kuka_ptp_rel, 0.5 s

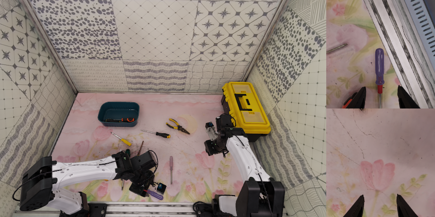R joints 0 75 57 -59 -3 -16, 257 -295 113, 22 6 -97, 26 -97 0, 50. L joints -66 84 55 -44 16 46, 77 11 82, -17 -37 -91, -91 41 1, 48. Camera -119 -42 902, 63 -1 -78, 0 -100 1

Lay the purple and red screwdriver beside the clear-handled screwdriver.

L: PTP_REL {A1 1.04, A2 6.70, A3 -7.67, A4 12.86, A5 0.76, A6 3.38}
L: GRIP(47.7)
